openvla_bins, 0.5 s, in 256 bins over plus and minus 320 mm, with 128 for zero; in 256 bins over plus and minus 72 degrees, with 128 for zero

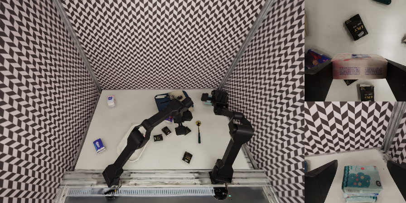R 483 -55 1007, 17 -50 85, 98 14 -12, 79. L 178 155 834, 23 56 79, 8 80 -60, 64. Camera 878, -1 -63 -78

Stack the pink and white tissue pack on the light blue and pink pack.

128 128 128 128 128 128 236 128 125 132 130 128 124 184
